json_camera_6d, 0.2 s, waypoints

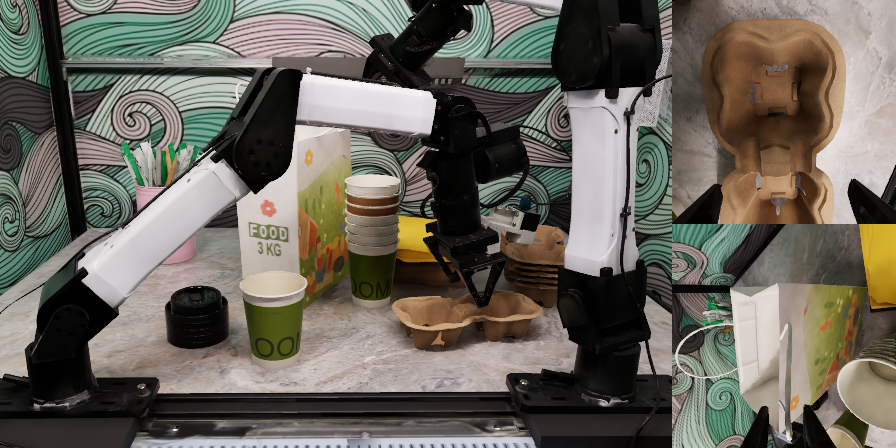R 50 -197 932, -59 56 59, 65 75 -7, 25. L 185 87 833, 19 93 33, 24 28 -93, 87. Camera 403, 0 -96 -28
{"right": {"position": [0.050, -0.197, 0.932], "rotation": [0.479, -0.342, 0.808, 0.653, 0.754, -0.068], "gripper": 0.025}, "left": {"position": [0.185, 0.087, 0.833], "rotation": [0.952, -0.256, 0.167, 0.239, 0.280, -0.930], "gripper": 0.087}}

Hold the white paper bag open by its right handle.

{"right": {"position": [0.050, -0.197, 0.932], "rotation": [0.479, -0.342, 0.808, 0.653, 0.754, -0.068], "gripper": 0.024}, "left": {"position": [0.191, 0.098, 0.843], "rotation": [0.956, -0.245, 0.158, 0.227, 0.283, -0.932], "gripper": 0.087}}
